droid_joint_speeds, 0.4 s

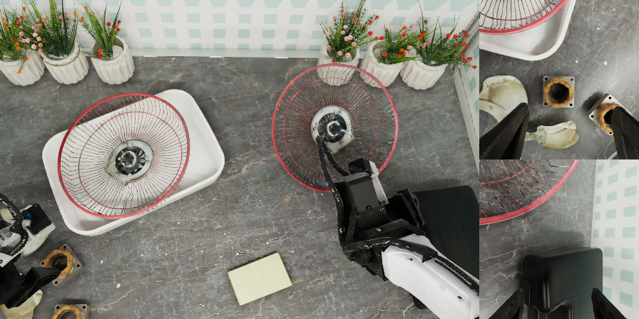R joints 18 92 45 -16 47 -12, 344 -325 81, 51 -61 -61, 8 -67 74, 65. L joints 23 71 53 -60 33 72, 244 313 138, 34 -43 -84, -78 -63 1, 74. Camera 72 1 867, 43 -3 -90, -2 -100 2

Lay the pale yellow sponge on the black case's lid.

[0.32, -0.05, 0.35, -0.71, -0.02, 0.28, 0.29, 0.00, 0.00, 0.00, 0.00, 0.00, 0.00, 0.19]
